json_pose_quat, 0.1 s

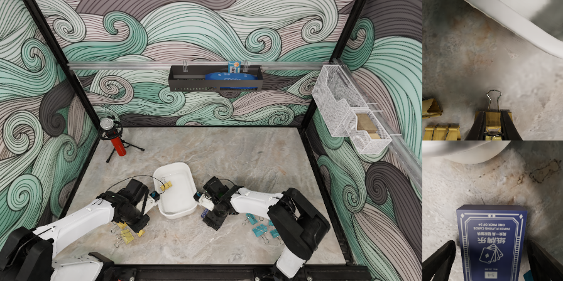R 225 -69 19, 14 26 -96, 86 -51 -1, 78. L 189 215 39, 14 -8 -99, -64 -77 -3, 19. Camera -134 -60 893, 66 0 -75, 0 -100 0
{"right": {"position": [0.225, -0.069, 0.019], "rotation": [0.077, -0.861, -0.487, -0.126], "gripper": 0.078}, "left": {"position": [0.189, 0.215, 0.039], "rotation": [0.014, 0.937, -0.338, 0.081], "gripper": 0.019}}

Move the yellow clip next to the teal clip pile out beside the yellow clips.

{"right": {"gripper": 0.074}, "left": {"position": [0.190, 0.214, 0.039], "rotation": [0.014, 0.937, -0.338, 0.082], "gripper": 0.000}}
